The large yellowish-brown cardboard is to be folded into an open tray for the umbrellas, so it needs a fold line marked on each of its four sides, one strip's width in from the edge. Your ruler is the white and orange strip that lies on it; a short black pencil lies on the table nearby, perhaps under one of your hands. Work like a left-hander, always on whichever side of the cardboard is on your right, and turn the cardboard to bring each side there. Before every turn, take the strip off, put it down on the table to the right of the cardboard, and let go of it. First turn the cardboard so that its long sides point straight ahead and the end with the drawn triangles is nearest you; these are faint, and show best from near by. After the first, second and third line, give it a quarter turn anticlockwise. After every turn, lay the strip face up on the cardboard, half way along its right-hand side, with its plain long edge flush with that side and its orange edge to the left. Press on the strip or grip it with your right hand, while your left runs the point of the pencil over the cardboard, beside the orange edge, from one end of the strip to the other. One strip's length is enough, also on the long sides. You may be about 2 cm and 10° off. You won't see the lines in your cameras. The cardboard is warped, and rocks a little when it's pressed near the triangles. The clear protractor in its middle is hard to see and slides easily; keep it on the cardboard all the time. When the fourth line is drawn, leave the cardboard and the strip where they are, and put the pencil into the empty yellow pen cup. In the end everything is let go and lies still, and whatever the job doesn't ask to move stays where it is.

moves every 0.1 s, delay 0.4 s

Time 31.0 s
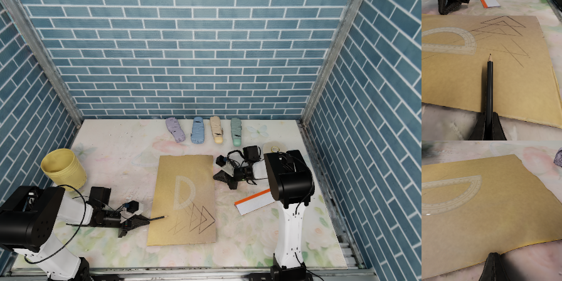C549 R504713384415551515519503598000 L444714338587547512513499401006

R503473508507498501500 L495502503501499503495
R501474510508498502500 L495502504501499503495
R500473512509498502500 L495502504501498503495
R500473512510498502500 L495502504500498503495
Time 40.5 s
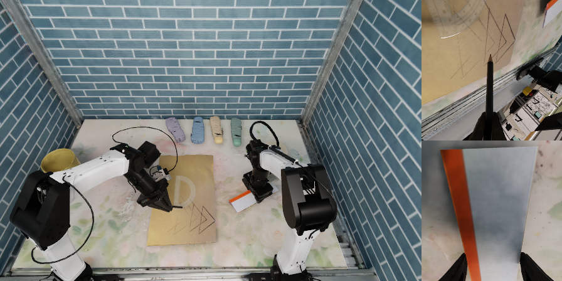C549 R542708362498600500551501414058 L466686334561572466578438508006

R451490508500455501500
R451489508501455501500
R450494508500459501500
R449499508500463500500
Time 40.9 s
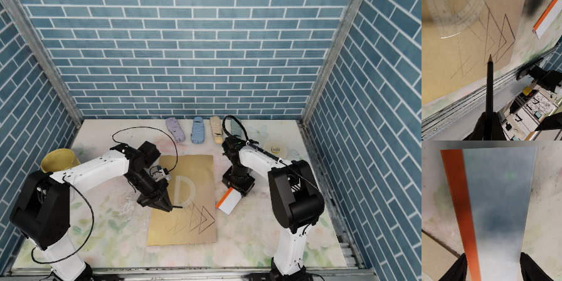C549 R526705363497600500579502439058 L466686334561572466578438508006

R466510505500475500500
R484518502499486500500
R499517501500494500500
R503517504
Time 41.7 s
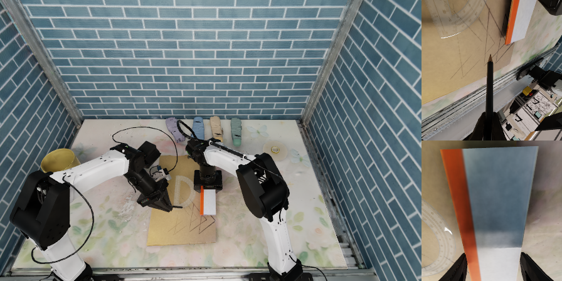C549 R499709365498600496600502499058 L466686334561572466578438508006

R502499505
R503499504
R503499504
R502499502
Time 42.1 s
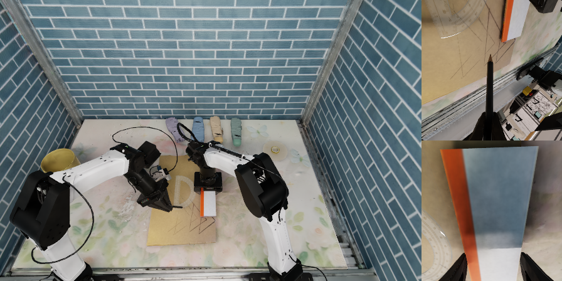C549 R498711365498600497600502500058 L466686334561572466578438508006

hold
hold
hold
R500503500
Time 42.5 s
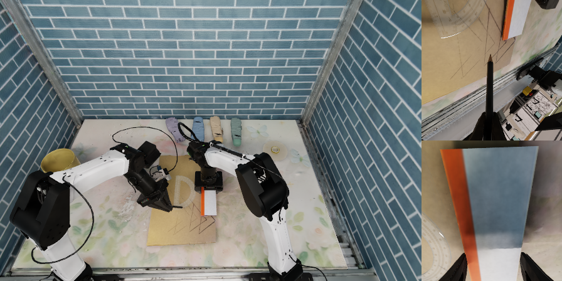C549 R499711366497600497600503500058 L466686334561572466578438508006

R500506500
R500506500500500500516
R499504500500500500516
R499503500500500500510
R500503500
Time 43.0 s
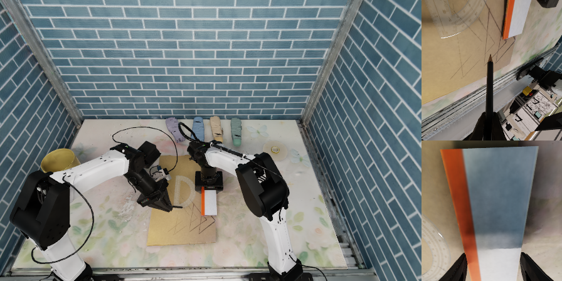C549 R499712366497600497600503500058 L466686334561572466578438508006

R500503499
R500503499
R500491499
R501480500
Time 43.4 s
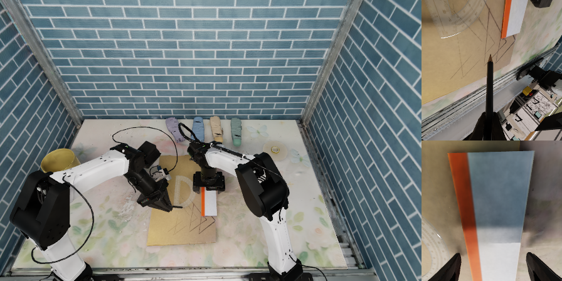C549 R499712367497600498600503501073 L466686334561572466578438508006

R500477501
R499477502
R507483497501500500500
R516487493501500498500
R514493494501500499476 L505501498
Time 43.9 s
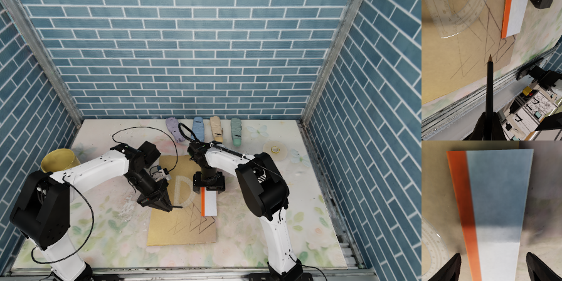C549 R499711366497600497600503501073 L466686334561572466578438508006

R510496498502500500476 L511503495
R503496503504500501487 L521507489
R500496505504500501500 L528510487500500499495
R499496506504500501500 L530516490
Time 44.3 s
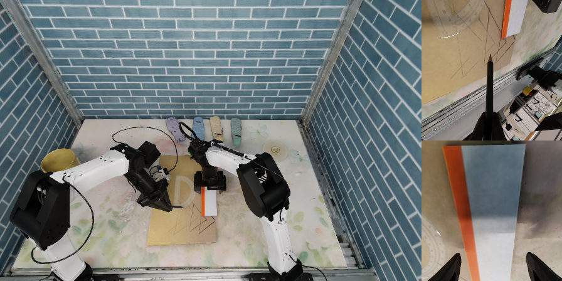C549 R501711365499600495600501501068 L466686334561572466578438508006

R500498505504500501500 L529521495
R500501504504500501500 L522522502500497499495
R500504504504500501500 L516523506
R500504504503500500500 L510523508
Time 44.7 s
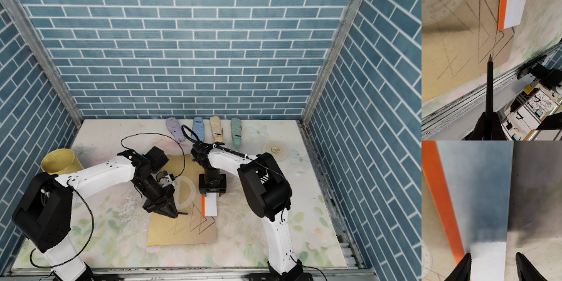C549 R503712364499600494600501500050 L472689329559572464579439507006

R500503504 L505525507
R500503504 L499524507
R500503504 L495523508
R500503504 L496518507
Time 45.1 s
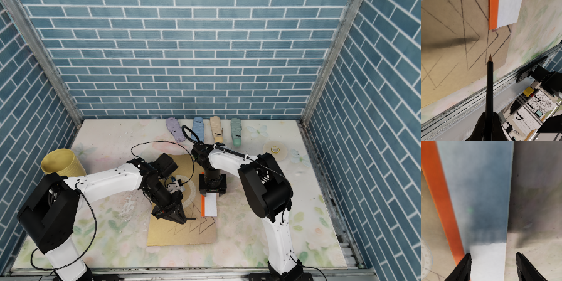C549 R503713364499600495600501501050 L478693327560571465578438507006

R501503504 L497513507
R501503504 L499510506
R501503504 L499510505
R500503504 L499510504
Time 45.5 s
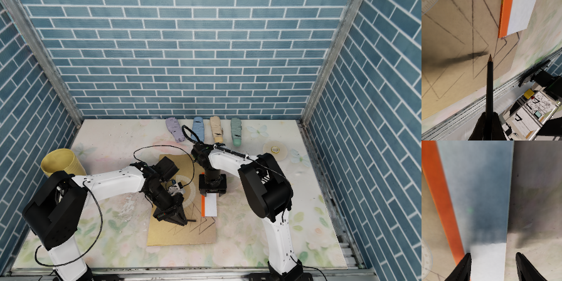C549 R503713364499600495600501501050 L478698327560571465578438508006

R500503504 L499510504
R500503504 L499509504
R500503504 L498509503
R501503504 L498508502
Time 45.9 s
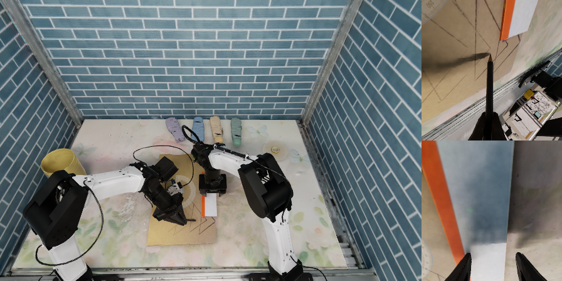C549 R503713364499600495600502501050 L478698328561571465578438508006

R501503504 L498508502
R500503504 L497508502501500503495
R500503504 L497507501
R500503504 L497506501500500503495
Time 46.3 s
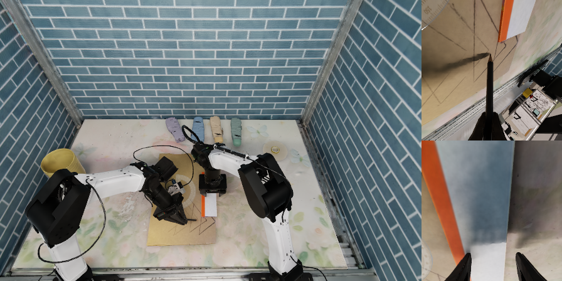C549 R503713364499600495600502501049 L478699328562569464576436508006

R500503504 L497506501500499503495
R500503504 L496506509501498503495
R501503504 L495505518502497504495
R501503504 L496505528505496504495
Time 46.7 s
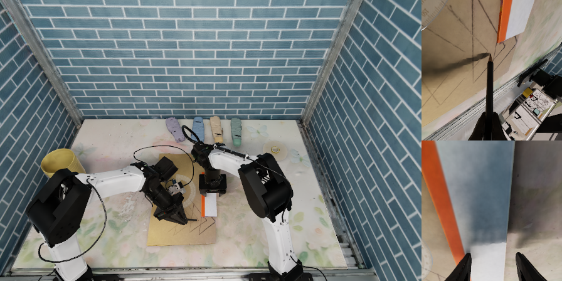C549 R503713364499600495600502501049 L478699328563569464576435508006

R500503504 L497506536508494505495
R500503504 L497506538510493505495
R500503504 L497507539510492505495
R501503504 L497506541509493505495
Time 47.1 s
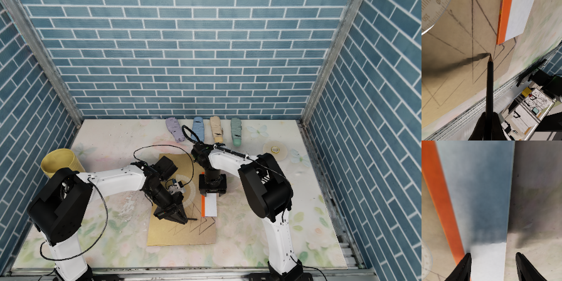C549 R503713364499600495600502501049 L478699329563568463575435508006

R501503504 L496506542507494505495
R501503504 L496505542505496505495
R500503504 L495505538503497505495
R500503503 L494505535501498505495
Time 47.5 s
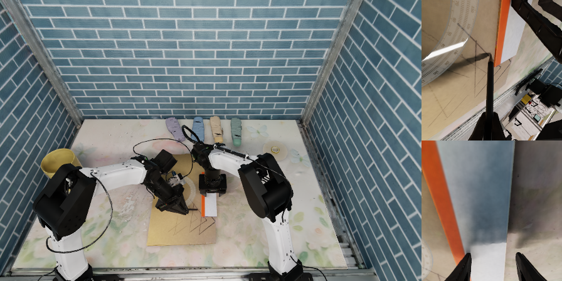C549 R503713364498600495600502501049 L479700338565570470575434508006

R501503503 L493504531500499505495
R501503504 L493504531500500505495
R501503504 L492504530500500505495
R501503503 L492504529500500505495
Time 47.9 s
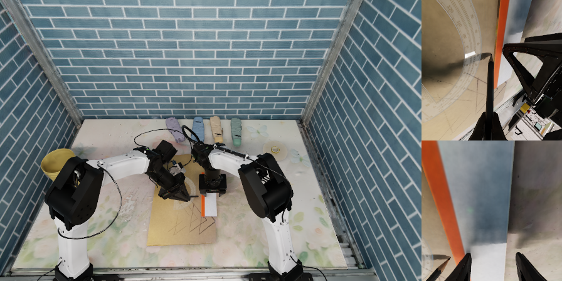C549 R503713364498600496600502501049 L480701352566572477575434508006

R501503503 L492504528499500505495
R501503503 L492505528499499505495
R501503503 L492505528499499504495
R501503503 L492504528498500504495
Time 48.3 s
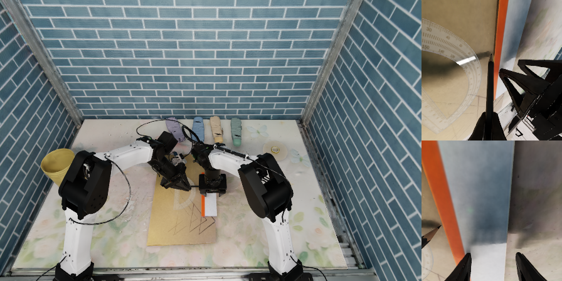C549 R503713364498600496600502501049 L480701363565572477575434507006

R501504503 L492504528498500504495
R501504503 L493504522498500504495
R501504503 L492504514498500505495
R501504503 L492504505498500505495
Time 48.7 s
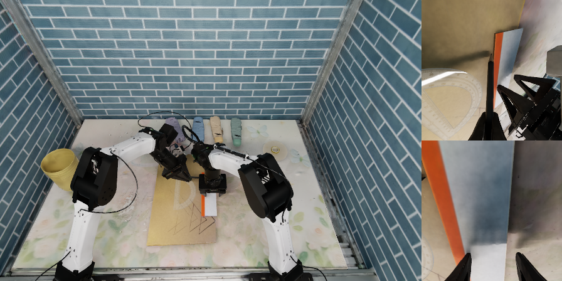C549 R503713364498600496600502501049 L480701373565572478575434507006

R501504503 L493504502498499504495
R501504503 L492505500498499504495
R501504503 L493505501498499504495
R501504503 L493504501498499504495
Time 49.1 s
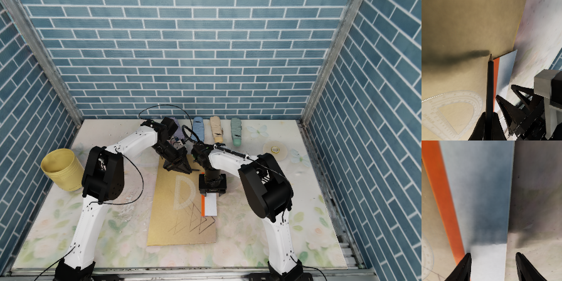C549 R503713364498600496600502501049 L480701381565573478575434506006

R501504503 L493504501498499504495
R501504503 L493505501499499504495
R501504503 L493505501499499503495
R501503503 L494505501499499503495
R501504503 L494504500499499503495
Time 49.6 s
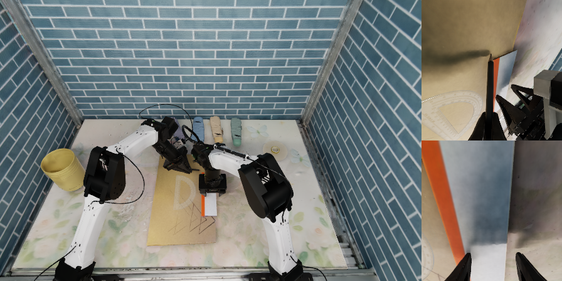C549 R503713364498600496600502501049 L480701381565573477575435506006

R501504503 L496504500499499503495
R501504503 L497505499499499503495
R501504503 L497504499
R501503503 L497504499
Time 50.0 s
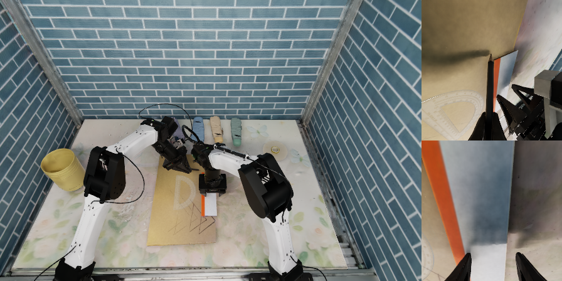C549 R503713364498600496600502501049 L479701381565573477576435506006

R501504503 L497504499
R501504503 L497504499
R501504503 L501497498502497502495
R501504503 L504491497505494502495
R501494503 L503480496510490503495
R501484503 L503469496513488504495
R501479503 L493466489512491502495
R500475504 L488463484510495497495
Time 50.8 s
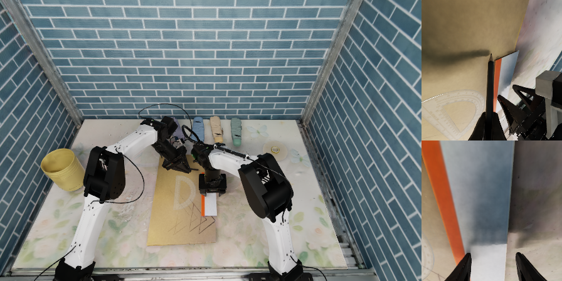C549 R503712364498600496600502501049 L479701381564573478576435506006

R497476504502501502526 L485460478508499493495
R494479503502501504526 L483457477507501490495
R490481503502501506514 L491456481508503488495
R486480504502501507500 L499456484509505487495
